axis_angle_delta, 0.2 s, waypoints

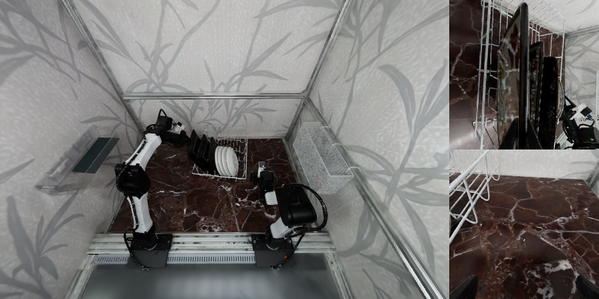R 376 -291 77, 90 -7 -44, -4 -100 8, 94. L 493 136 238, 35 -68 -65, -2 -70 72, 7. Camera -127 -72 905, 64 1 -77, 0 -100 -1

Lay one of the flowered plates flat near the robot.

right position: 0.0 0.0 0.0
left position: -0.2 0.1 4.6; rotation: -0.77 -0.52 -0.37 6.5; gripper: 0.0
